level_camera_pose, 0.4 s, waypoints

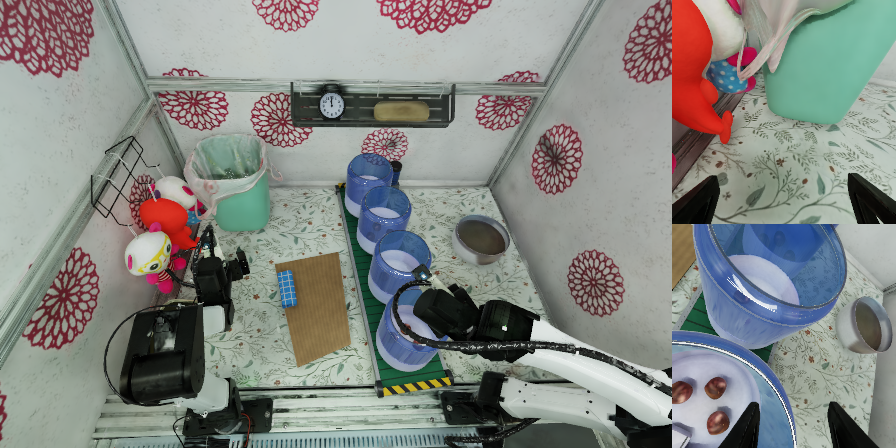R 252 669 318, 4 69 72, 80 -46 39, 46. L -306 769 491, -24 34 91, 96 -5 27, 91. Camera 888, 2 78 62, 100 -2 0
R563667329504569572580454539046 L424692373476534591596495527091

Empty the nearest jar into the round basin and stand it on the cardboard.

R563670331503571571580456541045
